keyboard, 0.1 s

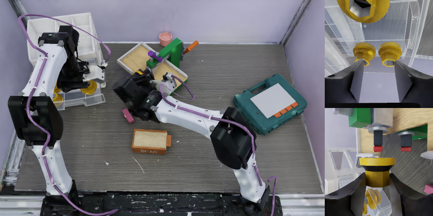R -89 796 557, 7 43 90, 40 82 -42, 33. L -343 819 559, -6 99 9, 5 10 -99, 47. Camera 980, 0 87 49, 100 0 0

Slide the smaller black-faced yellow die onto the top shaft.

R> d1 f1 x12 L> x1
